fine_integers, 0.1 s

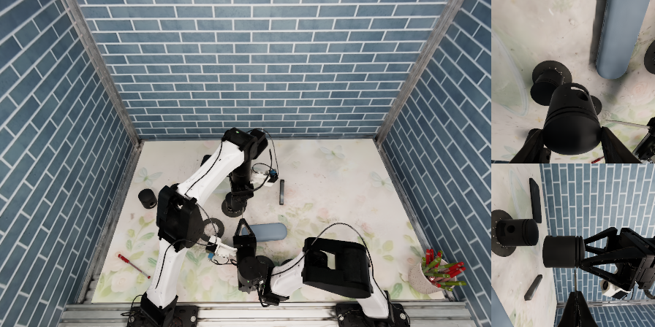R 242 69 145, 100 8 1, -1 0 100, 2. L 339 77 170, 1 4 -100, -99 -16 -2, 56. Camera -130 62 889, 64 0 -77, -1 -100 0
24178,6910,14539,11636,12643,12698,194,33905,7679,16953,-23605,20148,206,5631

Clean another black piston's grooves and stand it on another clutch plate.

25095,5477,13992,12033,12121,11902,0,33887,6637,16267,-23173,21197,209,1580
